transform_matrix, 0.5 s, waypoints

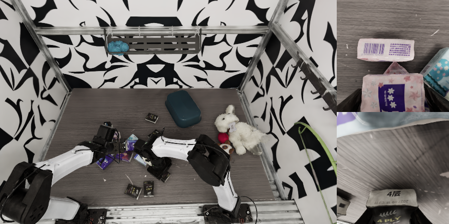R 175 -32 14, -12 -14 -98, 76 -64 0, 38. L 315 216 47, 54 1 -84, 4 -100 2, 87. Camera -117 -31 879, 61 -4 -79, -4 -100 2
right matrix: 0.634 0.764 -0.121 0.175 0.750 -0.645 -0.145 -0.032 -0.189 0.001 -0.982 0.014; gripper: 0.038
left matrix: 0.841 0.043 0.539 0.315 0.047 -0.999 0.005 0.216 0.538 0.021 -0.843 0.047; gripper: 0.087

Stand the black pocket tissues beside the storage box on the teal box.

right matrix: 0.630 0.770 -0.104 0.175 0.760 -0.638 -0.125 -0.032 -0.162 -0.001 -0.987 0.023; gripper: 0.032
left matrix: 0.845 0.038 0.533 0.311 0.041 -0.999 0.007 0.217 0.533 0.015 -0.846 0.047
